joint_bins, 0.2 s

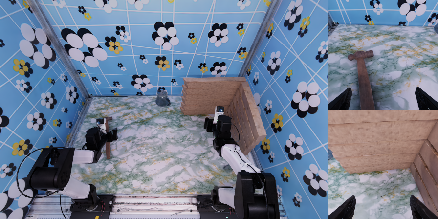R joints -2 72 35 11 4 1, 389 -330 175, 89 -10 -44, -11 -99 1, 76. L joints 0 88 21 42 2 -2, 382 299 85, 90 -4 -43, -2 -100 5, 93. Camera -118 -59 882, 64 1 -77, 1 -100 -1

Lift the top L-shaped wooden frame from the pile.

122 126 168 80 121 125 191 128 128 128 128 128 128 255
